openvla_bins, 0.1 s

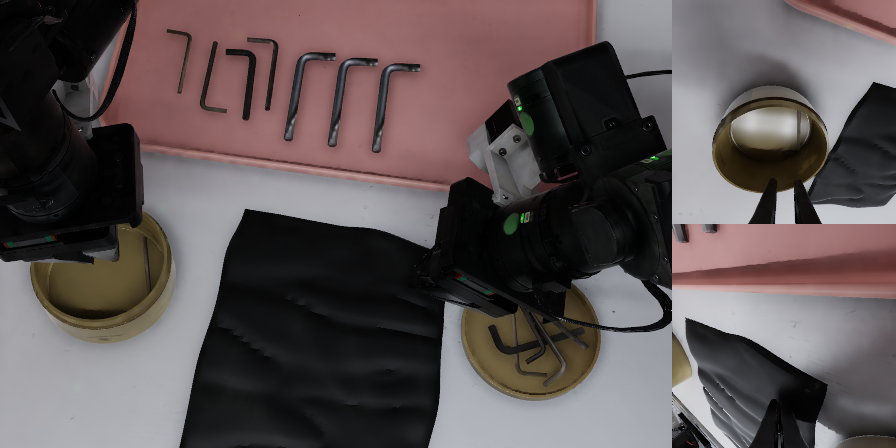R 65 39 743, -60 26 76, 78 40 48, 0. L -159 14 686, 11 44 89, 99 -15 -5, 11. Camera 701, 3 -44 -90

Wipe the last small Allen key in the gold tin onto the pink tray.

128 128 128 128 128 128 0 128 130 129 128 127 128 29
